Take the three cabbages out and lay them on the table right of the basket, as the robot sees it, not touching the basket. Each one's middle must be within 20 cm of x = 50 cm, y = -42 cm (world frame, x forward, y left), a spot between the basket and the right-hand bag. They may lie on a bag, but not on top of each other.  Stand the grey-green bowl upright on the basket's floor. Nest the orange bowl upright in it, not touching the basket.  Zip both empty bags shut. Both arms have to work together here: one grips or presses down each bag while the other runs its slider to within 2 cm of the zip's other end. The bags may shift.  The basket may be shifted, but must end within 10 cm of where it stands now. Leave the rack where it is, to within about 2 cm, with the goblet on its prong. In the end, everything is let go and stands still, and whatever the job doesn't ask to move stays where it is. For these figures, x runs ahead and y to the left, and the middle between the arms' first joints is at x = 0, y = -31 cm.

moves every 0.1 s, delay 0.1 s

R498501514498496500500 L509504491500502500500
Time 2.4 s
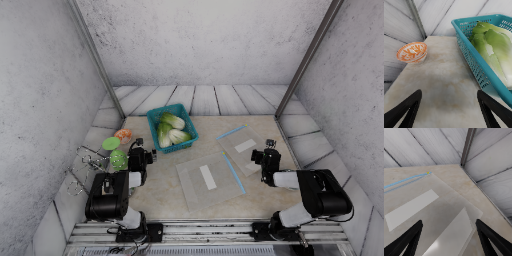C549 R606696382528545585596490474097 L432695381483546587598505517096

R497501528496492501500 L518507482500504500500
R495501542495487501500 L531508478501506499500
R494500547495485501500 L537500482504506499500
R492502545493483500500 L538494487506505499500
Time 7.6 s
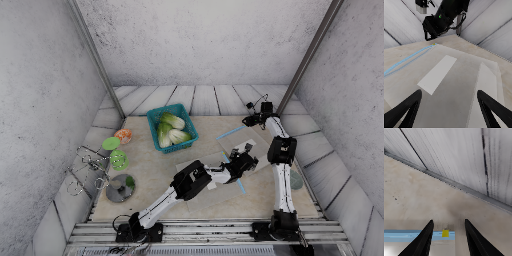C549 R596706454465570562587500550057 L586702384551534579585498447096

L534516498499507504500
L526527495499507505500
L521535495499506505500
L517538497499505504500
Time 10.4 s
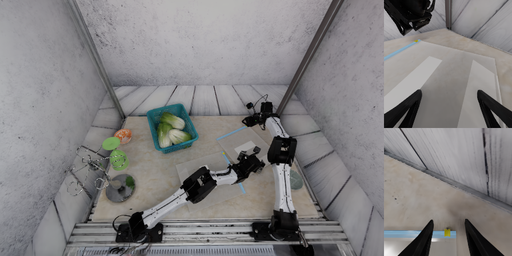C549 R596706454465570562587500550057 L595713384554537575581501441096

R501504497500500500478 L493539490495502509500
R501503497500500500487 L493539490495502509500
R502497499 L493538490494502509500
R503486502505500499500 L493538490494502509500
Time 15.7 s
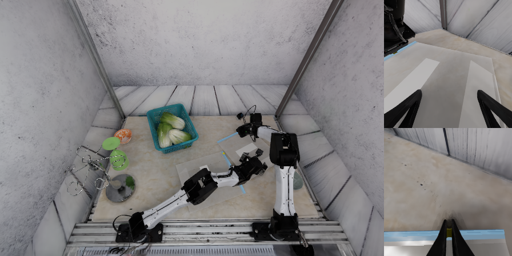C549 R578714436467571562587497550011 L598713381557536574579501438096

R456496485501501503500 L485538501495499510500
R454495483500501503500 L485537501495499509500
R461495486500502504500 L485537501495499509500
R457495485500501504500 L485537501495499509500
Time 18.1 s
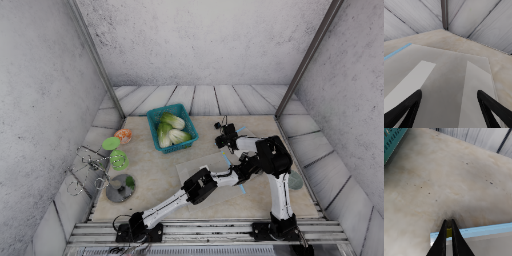C549 R543714416470573561587495548011 L598713382556536574579501439096

R480493499502499506500 L486537500495499509500
R482494500502499506500 L486537500495499509500
R485494500502499506500 L486537499495499509500
R489494502502499505500 L487537498495499510500
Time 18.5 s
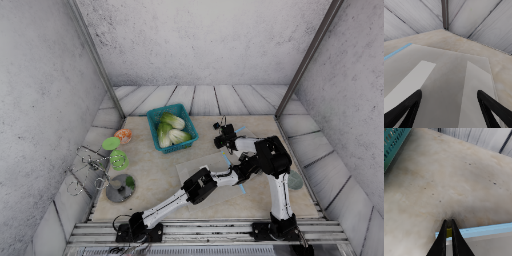C549 R541714415469573561588497548011 L597713382556536575580501439096

R493494503502499504500 L487538498495500510500
R494494503502499503500 L487537497495500510500
R496494504502498503500 L488537497495500509500
R497495504503498502500 L488537497495500509500
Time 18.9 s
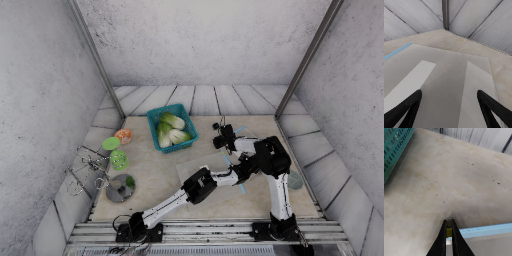C549 R539714415468572561588499548011 L597713383556536575580501440096

R497495504503499501500 L488537497495500510500
R498495505503499501500 L488538497495500510500
R499495505 L488537496495500510500
R499495505 L488537496495500509500
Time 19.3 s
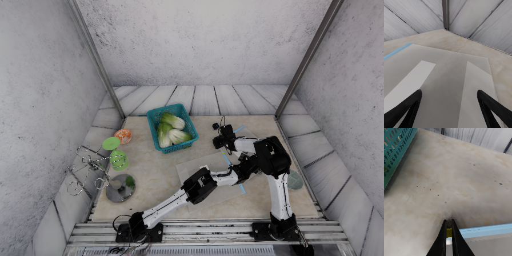C549 R539714415466572561587500548011 L597713383556536575580501440096

R500495504 L488537496495500509500
R500495504 L489537496495500510500
R500496504 L488538495495500510500
R501496504 L489538495495500510500
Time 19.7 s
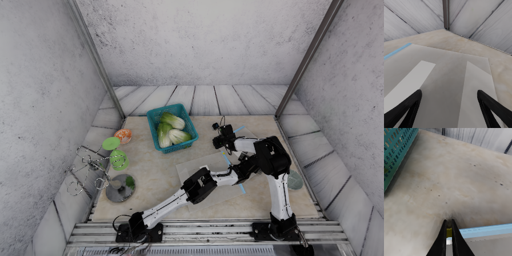C549 R538714415466571561587500549011 L597713383555536575580502440096

R501497504 L489537495495500509500
R501497503 L489537495495500509500
R501497503 L490537494495501509500
R502498503 L490538494494501509500
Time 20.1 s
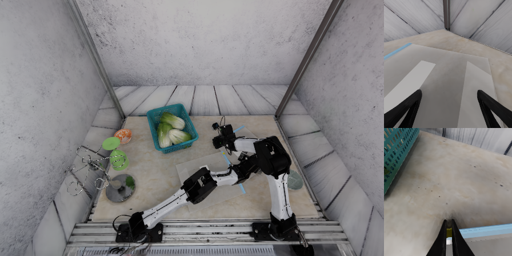C549 R538714415465571561587500549011 L596713383555536575580502440096

R502498503 L490538494494501510500
R501499501501500500518 L490538494494501510500
R500501500501500500518 L490538493494501509500
R502501498499500499512 L490537494495501509500
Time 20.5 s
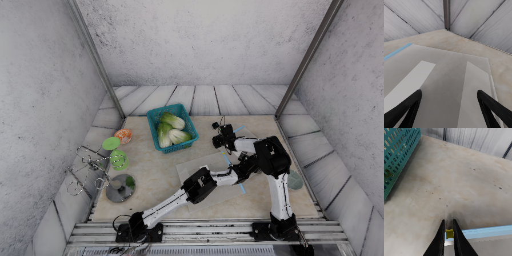C549 R536710418462565566586500550028 L596713383555536575580501440096

R507508491494501496500 L490537494495501510500
R510499488492502495500 L490537494495501510500
R511486487491502495500 L490537494495501510500
R511473486491502494500 L490537494495501510500
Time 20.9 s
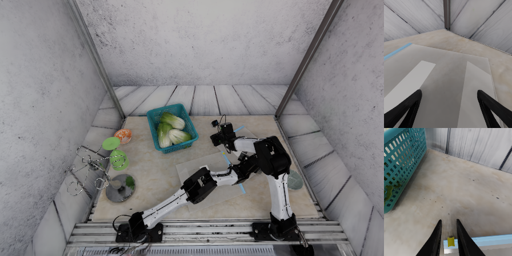C549 R535707419460563566586501551028 L596713383555536575580501440096

R512465485491503494500 L490537494495501510500
R513472483490503494500 L490537494495501510500
R515496478487500492500 L493522496497501506500
R517519475485498490500 L497507498499500503500
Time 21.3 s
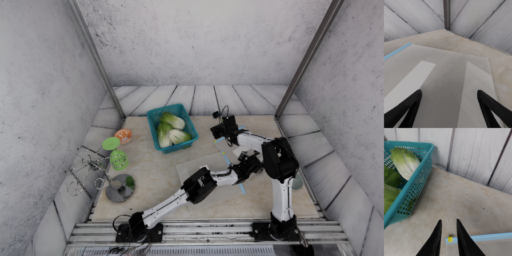C549 R534687421458558570586500551028 L596713383555536575580501440096

R518533474483496489500 L500494500501500501500
R521535471484490487500 L499481499
R522534469485485486500 L498466498
R523531471486487487500 L497463498
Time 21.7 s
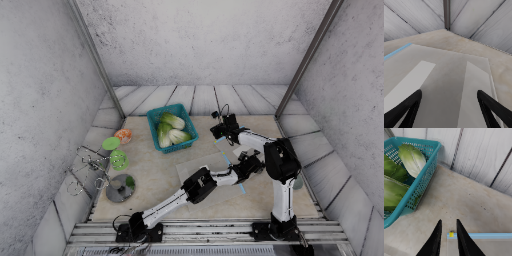C549 R533690417454562563579497561028 L596713383555537575580502440096

R525529471486487487500 L491454490
R523528469486487487500 L486444483
R521527467486485487500 L483434477502500497500
R519523471487489489500 L491434485504499494500
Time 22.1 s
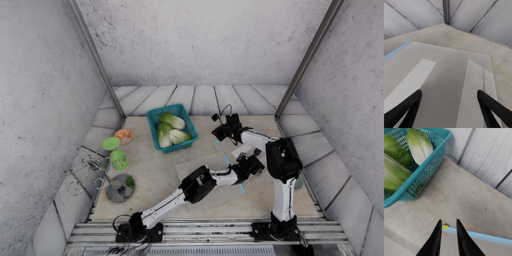C549 R536693414450567555569492572028 L591712377552545572579506439096

R521522469487486488529 L491433491505500491500
R522521468487483487529 L488432496505500490500
R523521467487481487515 L476433495503500490500
R521521470486487489500 L486430500505500488500
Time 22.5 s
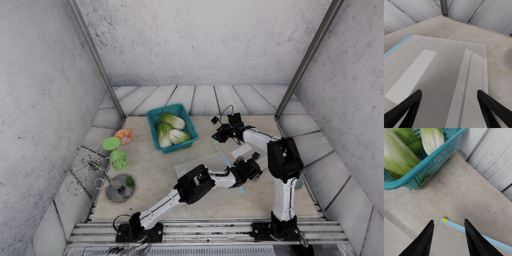C549 R538693412446570547554486583056 L583712369551553568576509436096

R519525467485488489500 L483430499505501487500
R518528465484487489500 L481430498504502487500
R518528467484490490500 L483434499505501488500
R520529468483489490500 L483432501505501487500
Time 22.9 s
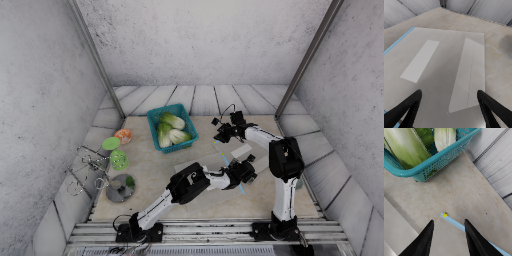C549 R539692409444572541543483589056 L575711363551558564574508433096

R521532467483489489500 L479434501505501487500
R521534465482487489500 L469440498504502489500
R520538465481489489500 L478440503505501488500
R520541463480488489500 L481439503505502488500
